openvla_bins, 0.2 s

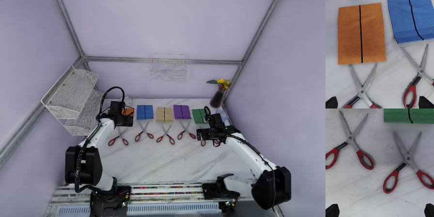R 271 166 845, -6 23 97, 100 -4 8, 94. L -254 83 876, -1 14 99, 100 6 0, 94. Camera 867, 4 -67 -74

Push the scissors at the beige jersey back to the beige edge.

done
